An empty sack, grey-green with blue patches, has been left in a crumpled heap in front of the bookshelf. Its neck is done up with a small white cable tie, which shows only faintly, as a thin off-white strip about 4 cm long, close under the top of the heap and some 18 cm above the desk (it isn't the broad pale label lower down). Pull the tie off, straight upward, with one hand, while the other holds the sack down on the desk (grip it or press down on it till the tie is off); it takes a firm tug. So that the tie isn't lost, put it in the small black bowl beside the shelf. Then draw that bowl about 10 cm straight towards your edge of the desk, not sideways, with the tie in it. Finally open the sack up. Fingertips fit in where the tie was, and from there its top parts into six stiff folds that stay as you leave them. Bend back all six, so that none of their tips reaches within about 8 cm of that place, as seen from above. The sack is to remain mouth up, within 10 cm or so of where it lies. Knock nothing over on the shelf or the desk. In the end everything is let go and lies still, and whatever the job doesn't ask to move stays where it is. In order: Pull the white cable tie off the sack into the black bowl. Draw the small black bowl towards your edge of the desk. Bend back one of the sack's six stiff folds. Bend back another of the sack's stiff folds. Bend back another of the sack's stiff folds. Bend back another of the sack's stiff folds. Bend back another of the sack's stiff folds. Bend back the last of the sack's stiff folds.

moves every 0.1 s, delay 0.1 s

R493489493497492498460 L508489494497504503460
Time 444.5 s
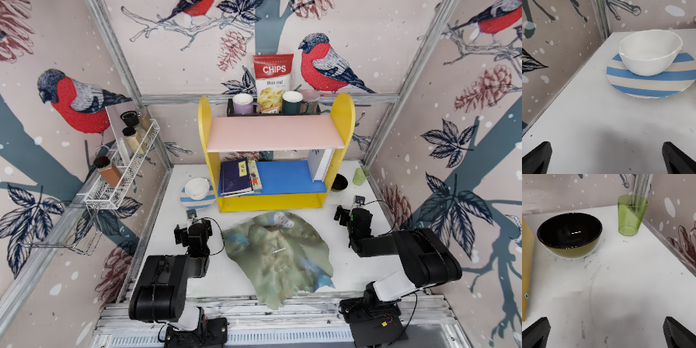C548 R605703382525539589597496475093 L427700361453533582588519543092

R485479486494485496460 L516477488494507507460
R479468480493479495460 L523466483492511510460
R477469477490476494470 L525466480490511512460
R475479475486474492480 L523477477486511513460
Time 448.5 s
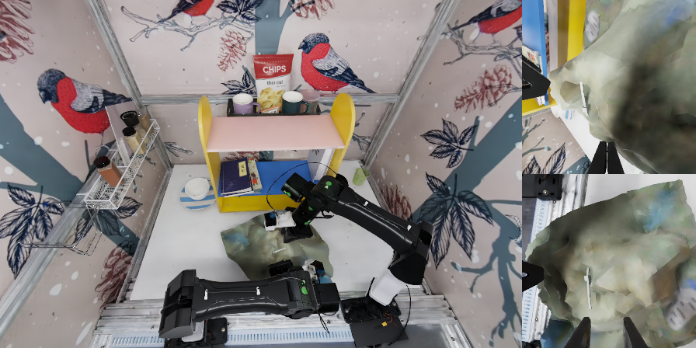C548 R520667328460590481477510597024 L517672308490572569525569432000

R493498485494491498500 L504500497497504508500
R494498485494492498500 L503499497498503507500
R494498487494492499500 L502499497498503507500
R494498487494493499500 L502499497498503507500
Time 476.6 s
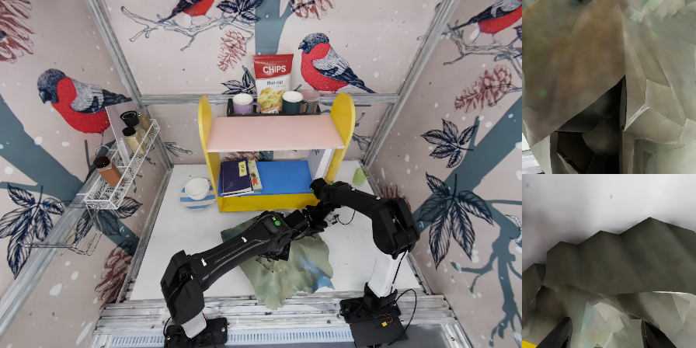C548 R549710359459590484522492403055 L511683323500598521598504479000

R530550481491497481500 L469474505
R531550480491496480500 L461475504501501504500
R532550480491496480500 L456478504500501506500
R532550480491496480500 L453480504499502506500
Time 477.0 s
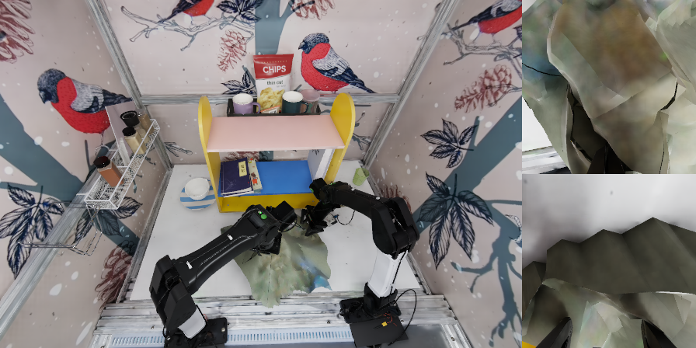C548 R549710359459590484522492403055 L503677326501598522598503481000

R532550480491496480500 L449488504499502507500
R532550480491496480500 L448495504498503507500
R532550480491496480500 L449503502497503508500
R532550480491496480500 L450512501496504509500
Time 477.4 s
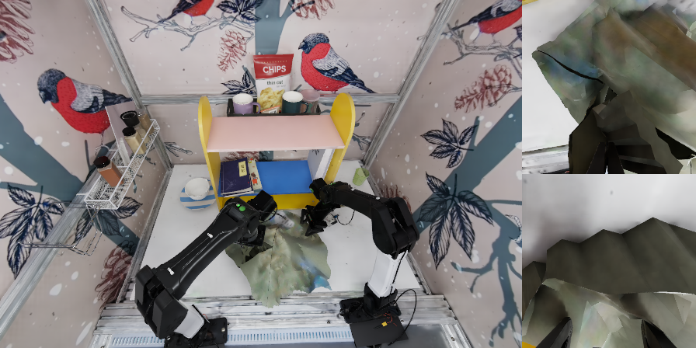C548 R549710359459590484522492403055 L488673331499597524598505483000

R532550480491496480500 L452519500495505508500
R532550480491496480500 L454522500495505508500
R532550480491496480500 L462506499498506507500
R532550480491496480500 L471491497501506507500
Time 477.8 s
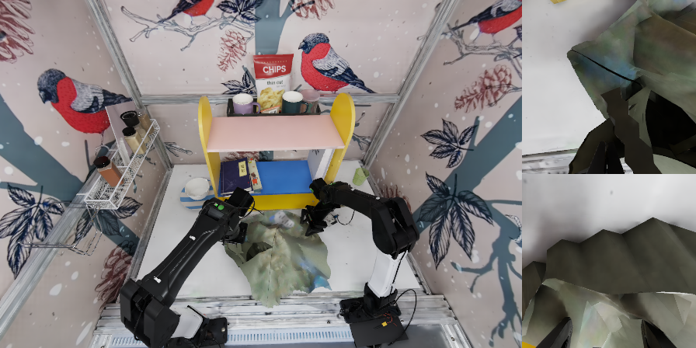C548 R549710359459590484522492403055 L473676333494597524598510485000

R532550480491496480500 L484482497503506505500
R532550480491496480500 L491473498507505503500
R532550480491496480500 L496469501508503501500
R532550480491496480500 L498469502509502500500
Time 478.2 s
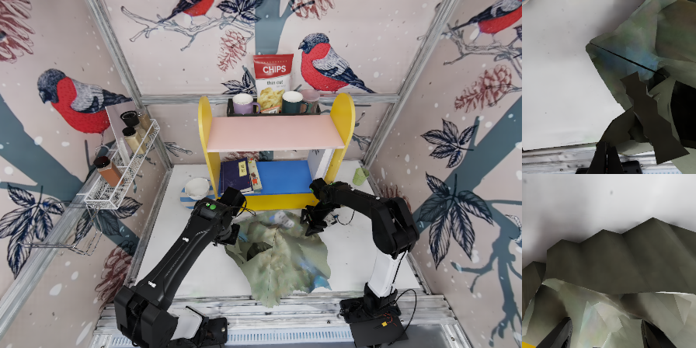C548 R549710359459590484522492403055 L469671332491596526597514481000

R532550480491496480500 L499472501507502500500
R532550480491496480500 L499477499506502501500
R532550480491496480500 L500480499505502501500
R532550480491496480500 L500482499505501500500
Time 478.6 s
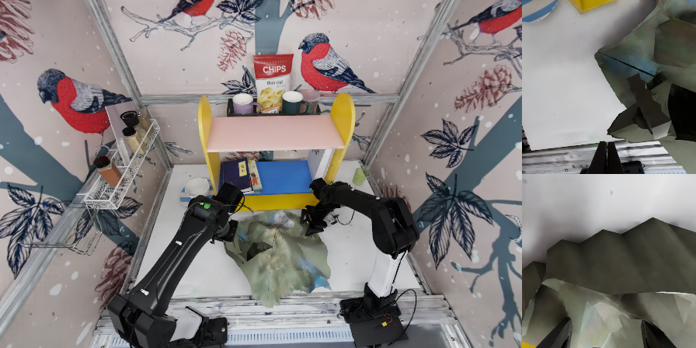C548 R549710359459590484522492403055 L468665332490595530597516482000

R532550480491496480500 L501482500505501500500
R532550480491496480500 L501482500506501499500
R532550480491496480500 L502482500506502499500
R532550480491496480500 L502485500505502499500
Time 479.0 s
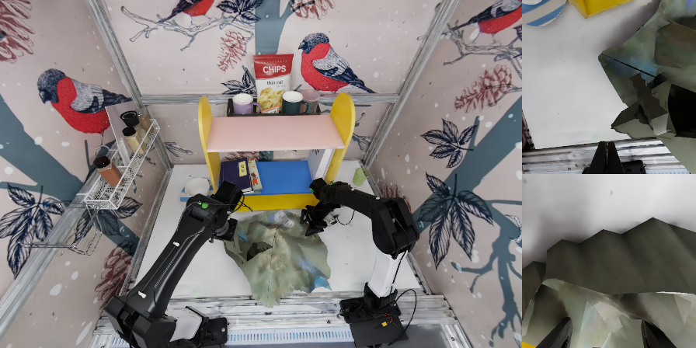C548 R549710359459590484522492403055 L468663332490594532597516482000

R532550480491496480500 L503487500504502499500
R532550480491496480500 L503490500504501500500
R532550480491496480500 L503491500503501500500
R532550480491496480500 L502491501503501499500
